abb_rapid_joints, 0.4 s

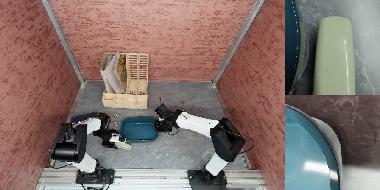R joints 42 97 60 -34 -6 41, 260 -49 59, 17 29 -94, 5 -96 -28, 7. L joints -3 89 37 -44 31 102, 178 207 16, -14 -51 -85, -97 24 2, 46. Camera -135 51 896, 63 0 -78, 1 -100 0
T_ROB_R: MoveAbsJ [41.9,97.4,60.3,-33.8,-6.3,41.2], vmax, fine, tool0;
T_ROB_R: g_MoveTo 7.4;
T_ROB_L: MoveAbsJ [-3.3,89.4,36.6,-44.4,31.0,102.3], vmax, fine, tool0;
T_ROB_L: g_MoveTo 45.8;

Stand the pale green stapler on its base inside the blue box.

T_ROB_R: g_MoveTo 3.0;
T_ROB_L: MoveAbsJ [-3.3,88.9,36.5,-44.7,31.0,102.2], vmax, fine, tool0;
T_ROB_L: g_MoveTo 40.6;
